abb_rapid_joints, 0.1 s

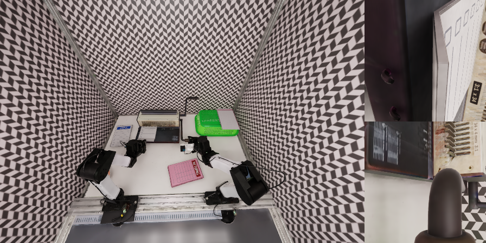R joints 24 76 28 24 -5 -78, 345 -133 132, 79 45 -42, 48 -1 88, 35. L joints -14 99 27 46 -2 -95, 400 211 57, 88 -19 -45, 45 -2 89, 2. Camera -126 -61 883, 65 -3 -76, -5 -100 0
T_ROB_R: MoveAbsJ [24.4,76.3,27.9,24.1,-5.1,-77.9], vmax, fine, tool0;
T_ROB_R: g_MoveTo 35.0;
T_ROB_L: MoveAbsJ [-14.3,99.1,26.9,46.2,-2.1,-94.7], vmax, fine, tool0;
T_ROB_L: g_MoveTo 2.4;

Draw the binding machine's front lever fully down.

T_ROB_R: MoveAbsJ [26.0,88.6,19.3,45.5,-1.7,-76.6], vmax, fine, tool0;
T_ROB_R: g_MoveTo 34.4;
T_ROB_L: MoveAbsJ [-13.9,99.5,27.9,46.5,-3.2,-95.0], vmax, fine, tool0;
T_ROB_L: g_MoveTo 0.0;
